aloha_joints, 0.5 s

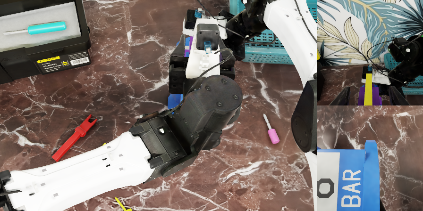R joints 12 140 130 -69 -31 -70, 482 -105 93, 3 54 -84, 100 -7 -1, 9. L joints -60 108 83 11 -56 -10, 378 -68 289, 99 -6 -14, -6 -100 -1, 57. Camera 7 -2 857, 41 1 -91, 0 -100 -1
[-1.053, 1.876, 1.444, 0.197, -0.978, -0.180, 0.61, 0.215, 2.441, 2.263, -1.204, -0.543, -1.230, 0.10]

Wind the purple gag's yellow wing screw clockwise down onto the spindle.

[-1.048, 1.883, 1.449, 0.203, -0.970, -0.177, 0.53, 0.221, 2.443, 2.266, -1.203, -0.554, -1.234, 0.00]
